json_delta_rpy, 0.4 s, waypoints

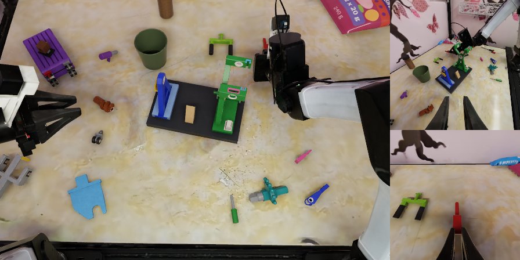R 503 -162 49, 85 6 -53, 6 -100 -2, 12. L 251 230 235, 45 -85 -29, -89 -46 -1, 22. Camera -2 12 712, 41 1 -91, 1 -100 -1

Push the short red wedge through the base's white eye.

{"right": {"position": {"x": -0.6, "y": -0.9, "z": 8.2}, "rotation": {"roll": 0.3, "pitch": -0.4, "yaw": -0.1}, "grip": 0.00}, "left": {"position": {"x": 0.1, "y": 0.2, "z": 0.2}, "rotation": {"roll": -0.1, "pitch": 0.1, "yaw": 0.1}}}
